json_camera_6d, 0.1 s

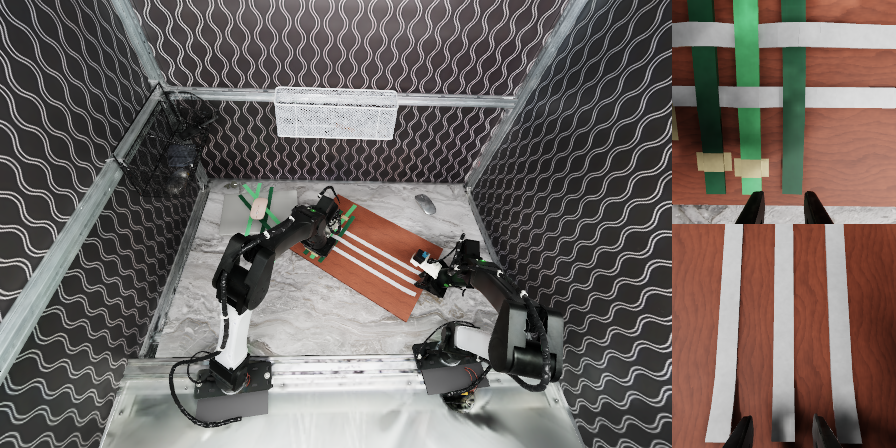R 280 186 925, -51 23 83, 56 -65 52, 34. L -50 88 958, 9 42 90, 84 46 -29, 24. Camera 885, 4 -60 -80
{"right": {"position": [0.280, 0.186, 0.925], "rotation": [-0.654, -0.728, -0.204, 0.558, -0.647, 0.520], "gripper": 0.034}, "left": {"position": [-0.050, 0.088, 0.958], "rotation": [0.538, -0.785, 0.308, 0.838, 0.459, -0.294], "gripper": 0.024}}

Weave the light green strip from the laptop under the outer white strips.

{"right": {"position": [0.262, 0.202, 0.904], "rotation": [-0.656, -0.726, -0.207, 0.547, -0.647, 0.531], "gripper": 0.034}, "left": {"position": [-0.114, 0.120, 0.925], "rotation": [0.480, -0.811, 0.334, 0.874, 0.411, -0.260], "gripper": 0.023}}
